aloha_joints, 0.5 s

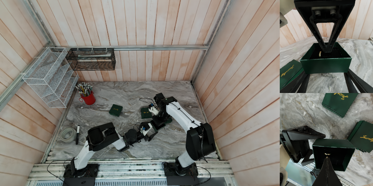R joints 21 90 71 -68 -10 -12, 255 -178 119, -3 18 -98, 54 -83 -17, 1. L joints -62 130 47 78 -3 5, 246 -152 71, 50 -86 -9, -87 -49 -9, 79. Camera -116 -65 913, 63 0 -78, -1 -100 -1
[-1.085, 2.260, 0.815, 1.356, -0.055, 0.082, 0.84, 0.364, 1.578, 1.233, -1.185, -0.167, -0.207, 0.01]

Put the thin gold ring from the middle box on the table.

[-1.085, 2.261, 0.816, 1.348, -0.055, 0.082, 0.81, 0.356, 1.563, 1.250, -1.216, -0.164, -0.211, 0.00]
